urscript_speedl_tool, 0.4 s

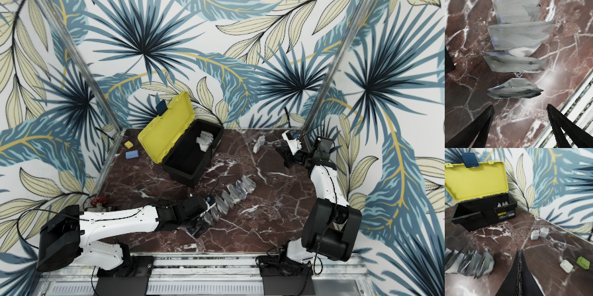R 240 659 520, -62 38 68, 74 0 67, 0. L -85 811 274, 34 90 29, 64 1 -77, 82. Camera 894, 0 78 62, 100 0 0

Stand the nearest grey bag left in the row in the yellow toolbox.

speedl(in_tool([0.000, 0.000, 0.000, 0.00, 0.00, 0.00]), a=5) # right
rq_move(255) # right
speedl(in_tool([0.009, -0.001, 0.025, 0.00, 0.00, 0.01]), a=5) # left
rq_move(29) # left
